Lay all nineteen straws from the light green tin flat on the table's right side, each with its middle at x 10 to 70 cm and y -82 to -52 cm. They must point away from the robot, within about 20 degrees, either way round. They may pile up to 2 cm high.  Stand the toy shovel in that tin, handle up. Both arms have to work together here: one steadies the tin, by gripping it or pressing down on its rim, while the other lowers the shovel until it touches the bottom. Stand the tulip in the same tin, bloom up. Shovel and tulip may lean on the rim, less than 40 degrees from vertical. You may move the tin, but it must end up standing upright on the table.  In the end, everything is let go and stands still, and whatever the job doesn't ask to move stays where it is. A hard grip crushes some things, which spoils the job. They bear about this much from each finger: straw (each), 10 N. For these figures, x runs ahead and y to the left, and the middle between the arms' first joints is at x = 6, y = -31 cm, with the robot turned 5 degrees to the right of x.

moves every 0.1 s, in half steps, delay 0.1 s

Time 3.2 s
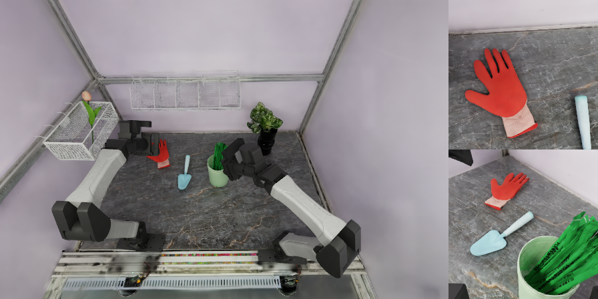C551 R502665357437552558567497575032 L413671387501568573600503495074

R494546490489492494500
R494546490489492494500
R494546492489494494500
R495542493491494493500
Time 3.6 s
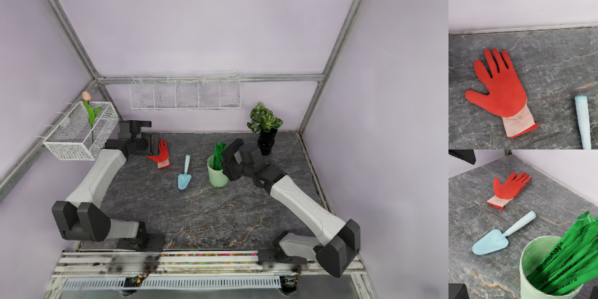C551 R502667357437553556565498576032 L413671387501568573600503495074

R498528494494496496500
R498510496
hold
R499496498
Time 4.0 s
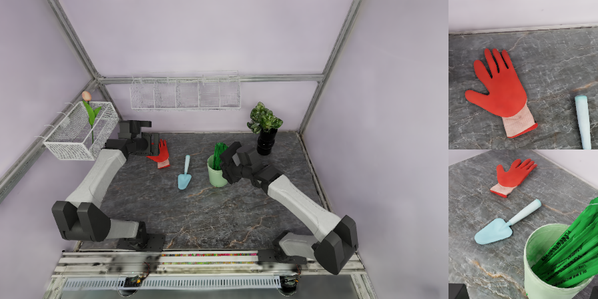C551 R502672356437557553564499577032 L413671387501568573600503495074

R500496500
R500496500
R500496500
R500496500
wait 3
R488498513
R474496526
R452496548
R438492564
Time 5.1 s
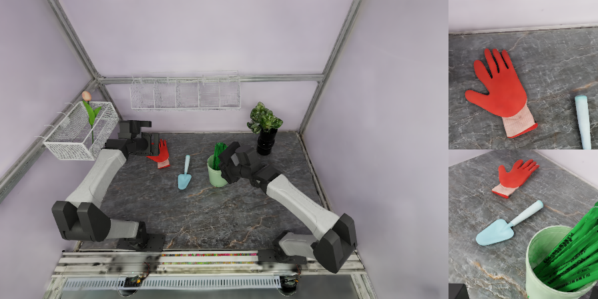C551 R500673357437558551563500578032 L413671387501568573600503495074

R452480556503504503500
R451474559506506504500
R449474564506508504500
R443488567506508504500
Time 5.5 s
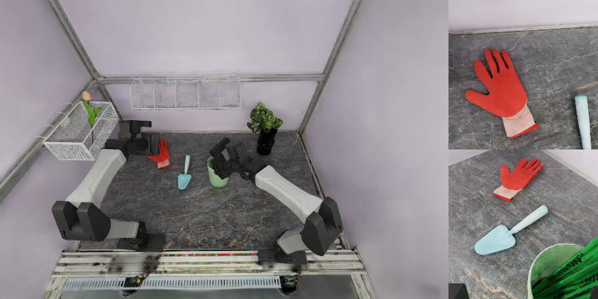C551 R491674364436559549561500579032 L413671387501568573600503495074

R451508561503508503500
R473526544503510503500
R482528535503510503500
R488522529505510502500
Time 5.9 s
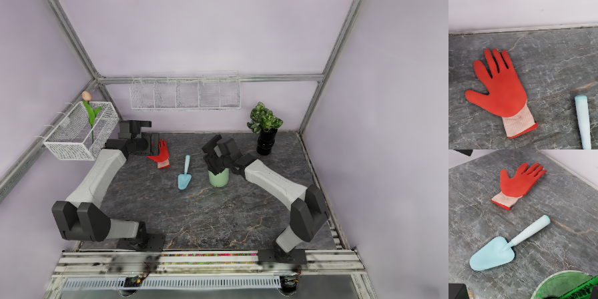C551 R484677370435557550560500580032 L413671387501568573600503495074

R494532522503508501500
R499542518499508498500
R500544515497508497500
R502538514497508497500
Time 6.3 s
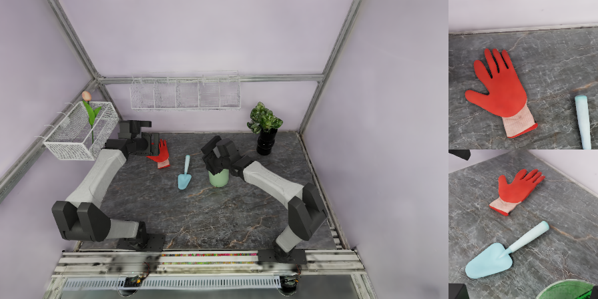C551 R483679371434556551560499580032 L413671387501568573600503495074

R500532515497508499500
R502526514497508499500
R501530513497508499500
R503532512497508497500
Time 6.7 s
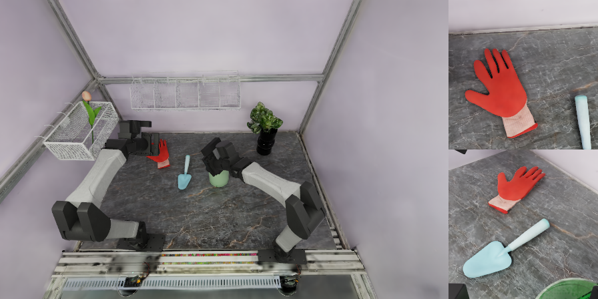C551 R482682372434555551560499580032 L413671387501568573600503495074

R505532511497508497500
R505528511497508497500
R504522509497508497500
R505520511497508497500
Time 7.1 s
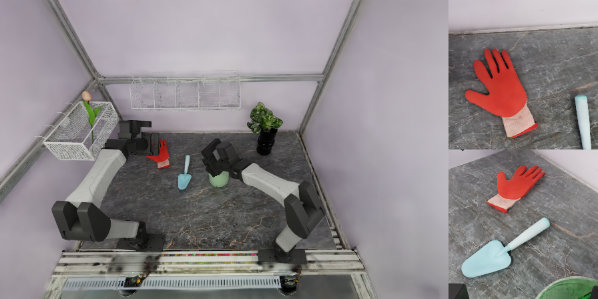C551 R482683372434555551560499580032 L413671387501568573600503495074

R505520511497508497500
R504520509494508496500
R506518508494508496500
R504512505497506497500
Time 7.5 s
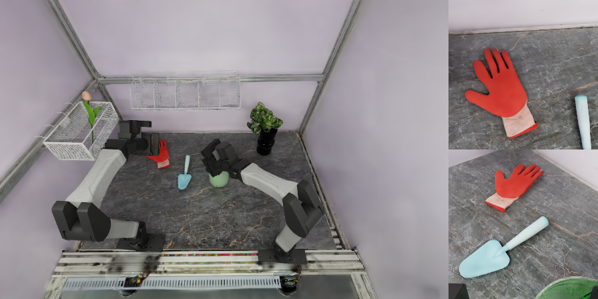C551 R482686373435556552562499578032 L413671387501568573600503495074

R503500503
R503496501
hold
hold
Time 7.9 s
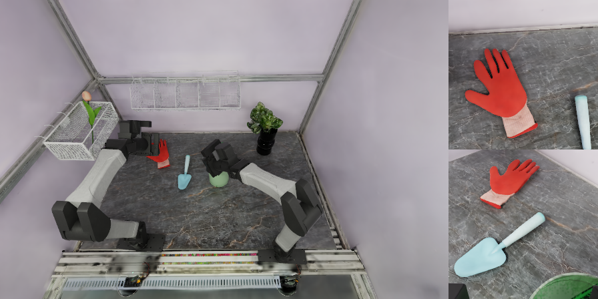C551 R483686373437557553563499577032 L413671387501568573600503495074

hold
hold
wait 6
R500496500
R500494500
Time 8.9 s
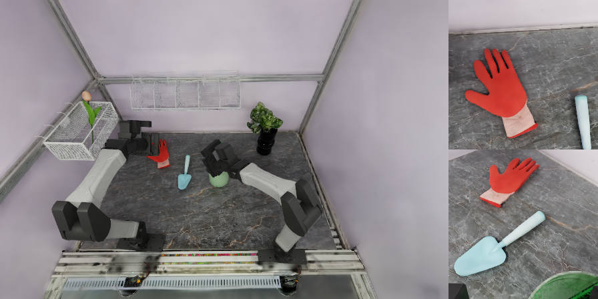C551 R483687373437558552564499577032 L413671387501568573600503495074

R498494501
R498496501
R500496500
hold
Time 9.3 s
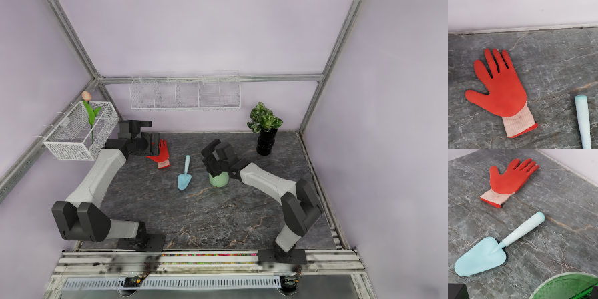C551 R483686373437557552564499577032 L413671387501568573600503495074

hold
R500498500501500502468
R500498500501500502468
R500498500501500502481
R500500500500500500494
